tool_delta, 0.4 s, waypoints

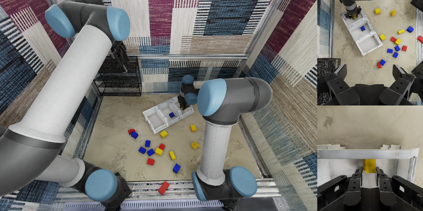R 186 850 673, 0 100 0, 52 0 -85, 22. L -155 364 542, 28 96 0, 2 0 -100, 85. Camera 884, -1 77 63, 100 1 0

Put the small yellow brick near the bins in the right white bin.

R500500502500500500515 L500500500500500500500
